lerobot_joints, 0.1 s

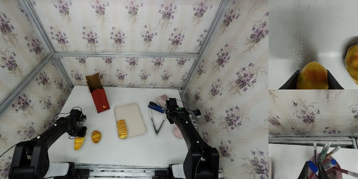R joints 1 83 64 -55 54 84, 288 -426 193, 21 -80 -57, -97 -10 -21, 17. L joints 0 82 45 -47 0 6, 239 307 39, 10 1 -99, -8 -100 -2, 41. Camera -87 -67 873, 68 0 -73, 1 -100 1
{"right_j1.pos": 0.8, "right_j2.pos": 82.8, "right_j3.pos": 64.5, "right_j4.pos": -55.5, "right_j5.pos": 54.0, "right_j6.pos": 84.0, "right_grip.pos": 18, "left_j1.pos": 0.3, "left_j2.pos": 81.8, "left_j3.pos": 45.2, "left_j4.pos": -47.2, "left_j5.pos": 0.0, "left_j6.pos": 6.2, "left_grip.pos": 43}

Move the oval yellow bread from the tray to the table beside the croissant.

{"right_j1.pos": 0.2, "right_j2.pos": 83.2, "right_j3.pos": 63.6, "right_j4.pos": -54.8, "right_j5.pos": 53.1, "right_j6.pos": 82.5, "right_grip.pos": 17, "left_j1.pos": 1.3, "left_j2.pos": 83.2, "left_j3.pos": 44.7, "left_j4.pos": -44.4, "left_j5.pos": 1.6, "left_j6.pos": 7.5, "left_grip.pos": 37}
